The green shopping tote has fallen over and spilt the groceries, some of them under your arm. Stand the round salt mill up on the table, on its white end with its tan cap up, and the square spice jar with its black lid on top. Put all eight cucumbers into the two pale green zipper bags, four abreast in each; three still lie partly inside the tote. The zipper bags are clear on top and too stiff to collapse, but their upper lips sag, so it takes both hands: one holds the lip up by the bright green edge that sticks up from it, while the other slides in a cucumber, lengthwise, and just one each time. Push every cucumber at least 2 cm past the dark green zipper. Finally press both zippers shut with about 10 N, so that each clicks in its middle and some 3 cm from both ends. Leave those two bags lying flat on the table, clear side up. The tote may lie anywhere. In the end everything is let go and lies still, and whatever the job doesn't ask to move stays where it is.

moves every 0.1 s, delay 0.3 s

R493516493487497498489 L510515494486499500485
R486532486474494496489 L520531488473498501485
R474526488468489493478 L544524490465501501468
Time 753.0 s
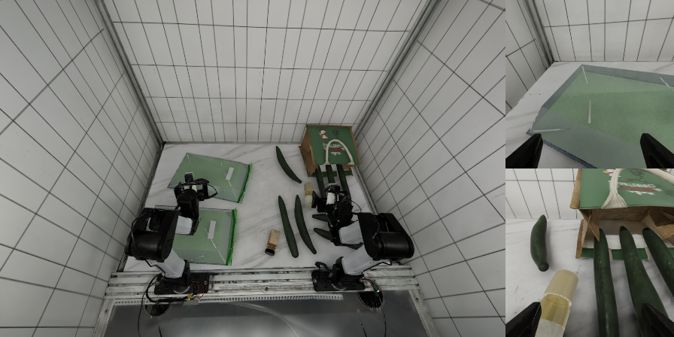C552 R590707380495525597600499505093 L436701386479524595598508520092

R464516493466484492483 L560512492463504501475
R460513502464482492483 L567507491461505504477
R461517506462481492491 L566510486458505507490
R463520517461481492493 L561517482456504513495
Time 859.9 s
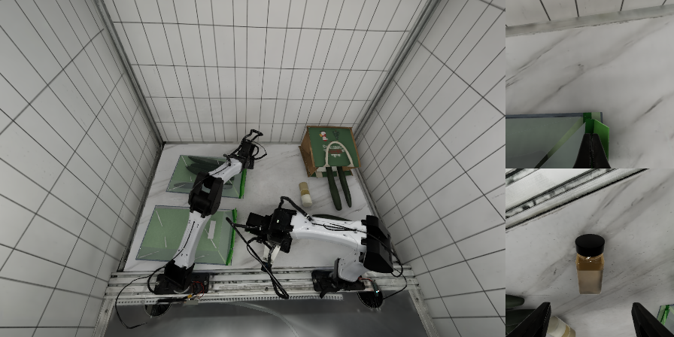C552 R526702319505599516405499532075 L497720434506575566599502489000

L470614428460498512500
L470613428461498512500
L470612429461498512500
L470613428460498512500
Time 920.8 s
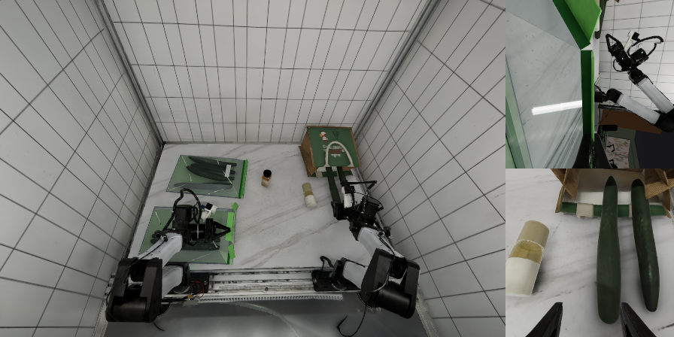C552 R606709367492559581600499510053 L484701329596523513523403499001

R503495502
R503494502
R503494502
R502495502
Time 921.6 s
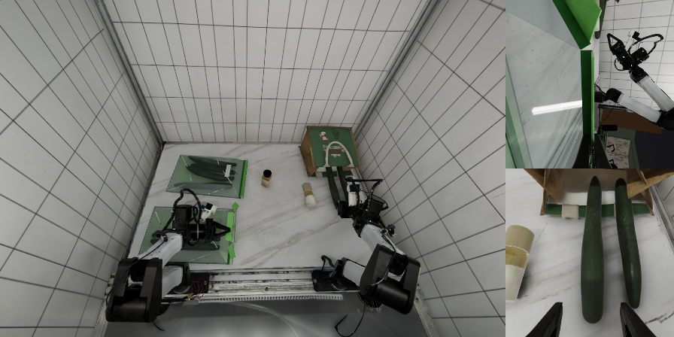C552 R610708368496560580600500505053 L484701329596523513523403499001

hold
hold
hold
R506498515505502497508
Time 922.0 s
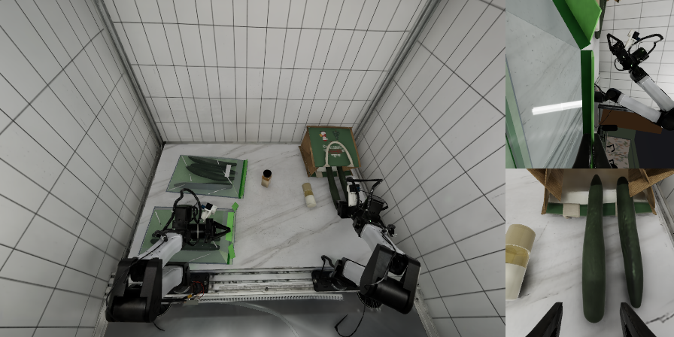C552 R610708368495560580600500506053 L484701329596523513523403499001

R513498530508504495508
R513508543508504496513
R510514551508503496509
R504515542507502497505
R501514529505501498500
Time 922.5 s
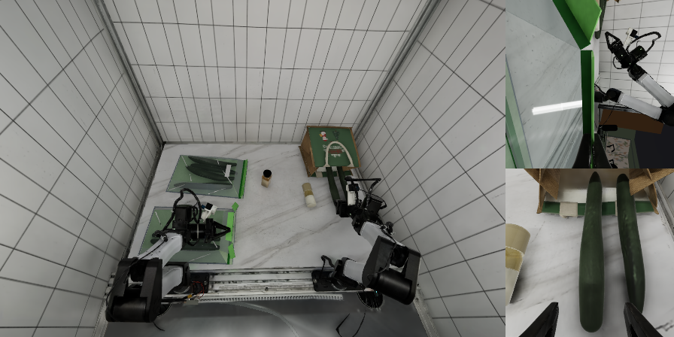C552 R611711371495560580600500506063 L484701329596523513523403499001

R501506517505501499500
R501503512504501500500
R500501507502501500500
R498500503
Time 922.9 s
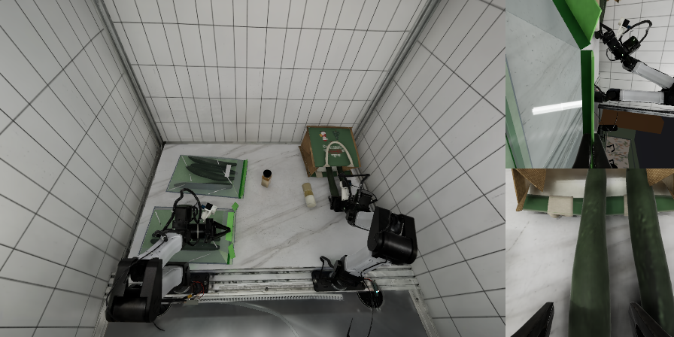C552 R611720381494561579600500508069 L484701329596523513523403499001

R498499502
R498499502
R499499502
hold
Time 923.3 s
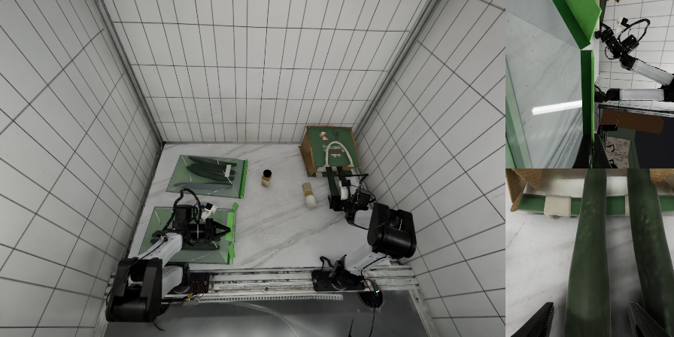C552 R611722383494560580600500508069 L484701329596523513523403499001

R499499501501502500460
R499499501501502500460
R500500501501502500460
R501500500500501500474
R501500500500501500474
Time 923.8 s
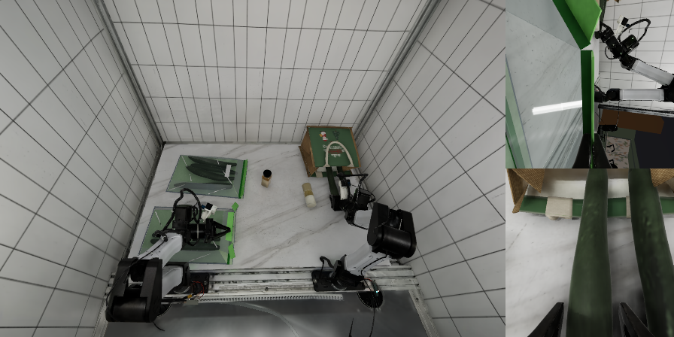C552 R610721383494560580600500508036 L484701329596523513523403499001

R501500500500501500474
R496500481488500502490
R491499462476498504490
R488485445475495504490
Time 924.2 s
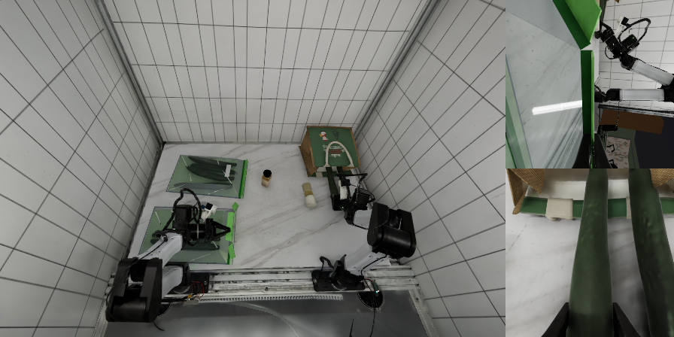C552 R610721383494560580600500507036 L484701329596523513523403499001

R486475433478492504490
R484477423487490504490
R484477422495489504490
R479478424502486504490
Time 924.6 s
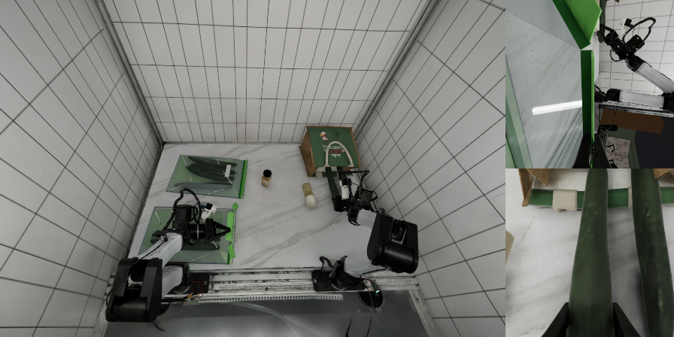C552 R609716373493572569600503508036 L484701329596523513523403499001

R475479427504484504490
R464476452506475503490
R453473475507466502490
R443473493506458503490
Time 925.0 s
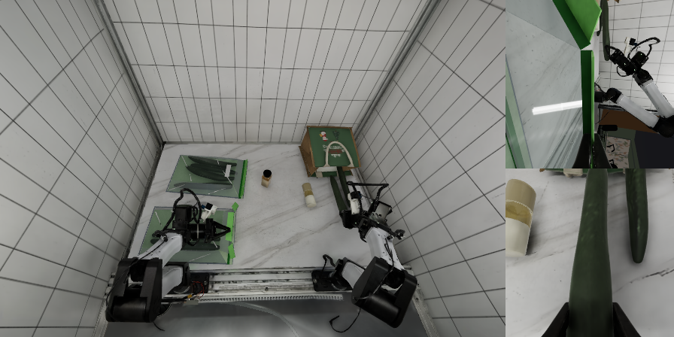C552 R610709349493574567600503508036 L484701329596523513523403499001

R444466501508457502490
R446464504510458502490
R446466504511459503490
R446473503510459504490
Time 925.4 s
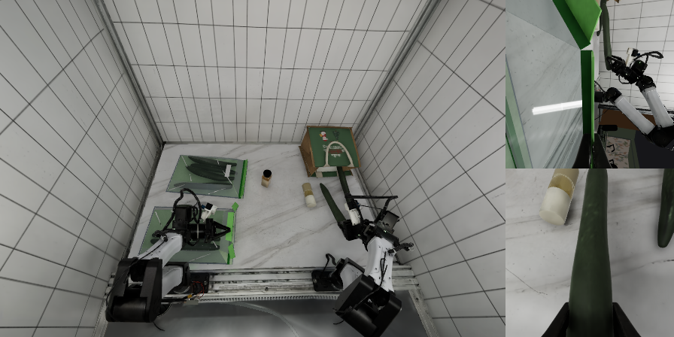C552 R601707342477575562595503531036 L484701329596523513523403499001

R446476502509460504490
R446480503509460505490
R447482504510460505490
R447487503510460507490
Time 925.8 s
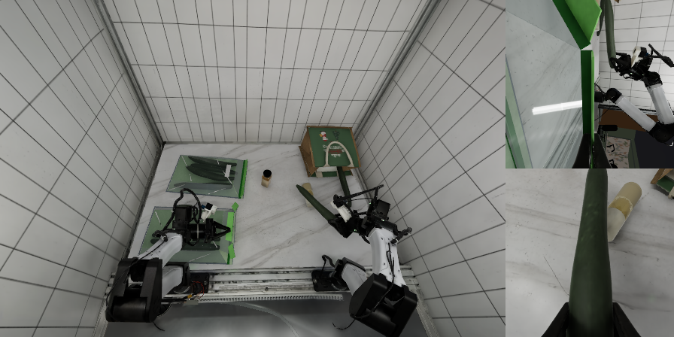C552 R588702343457575550576500565036 L484701329596523513523403499001

R447490503509461507490
R447492507510462508490
R447493511511463508490
R447507513510470509490
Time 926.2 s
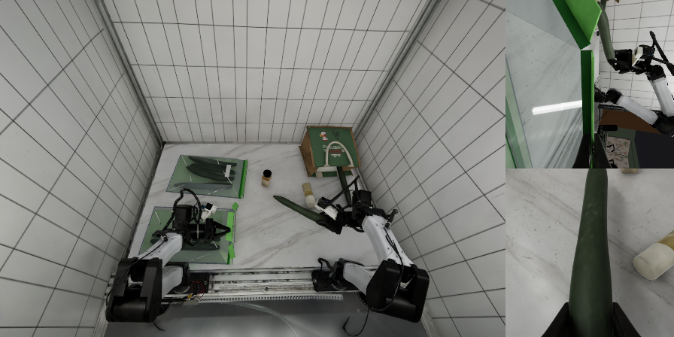C552 R575704344442576530546499589036 L484701329596523513523403499001

R446520512508476510490
R458523499501484511490
R471522486495490510490
R483507485495496510490
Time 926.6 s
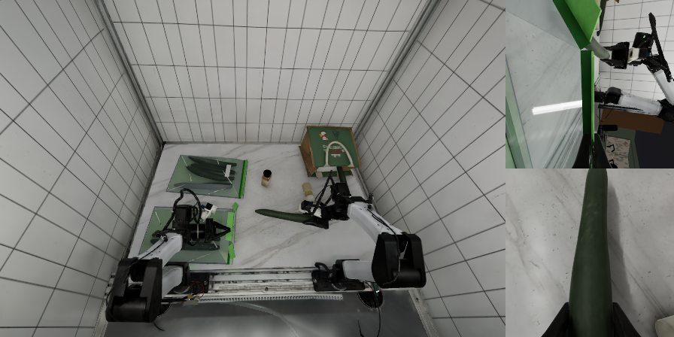C552 R560711346436576511512496599036 L484701329596523513523403499001

R488496489496498510490
R491494490496498508490
R492493489495498507490
R492493489495498507490
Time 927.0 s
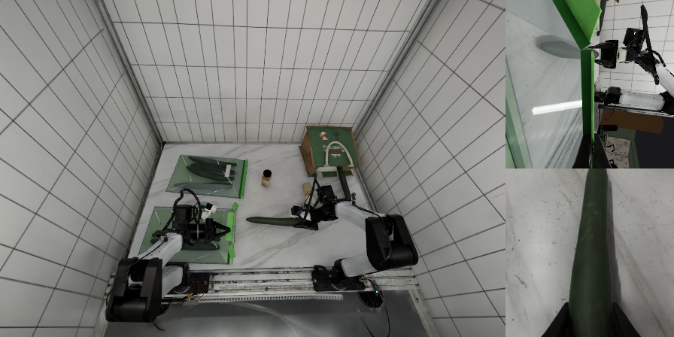C552 R553720346434575505503496600036 L484701329596523513523403499001

R492493488495498507490
R492493488495498507490
R493492489496498507490
R493492492497498506490
